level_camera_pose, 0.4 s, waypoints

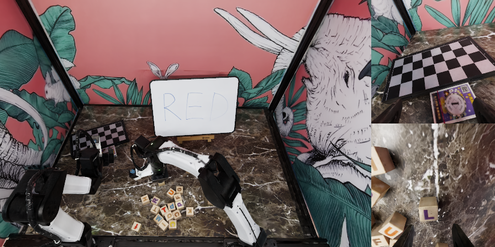R -102 824 385, -5 100 5, -25 -6 97, 46. L -396 808 504, -30 40 87, 95 23 22, 93. Camera 893, 1 77 64, 100 -2 0
R475706346495600505475494597046 L401702376470540587595523522093

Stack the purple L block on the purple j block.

R476715345501600500474501597046
